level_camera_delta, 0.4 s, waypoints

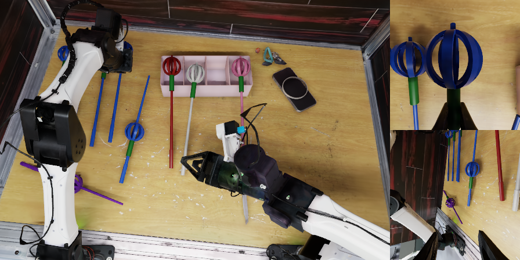R 4 653 203, -81 44 40, 51 86 7, 50. L -218 769 554, 2 92 40, 100 0 -5, 15. Camera 846, 2 92 40, 100 -2 0

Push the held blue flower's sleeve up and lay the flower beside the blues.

R500500500500500500501 L500544499501500500499
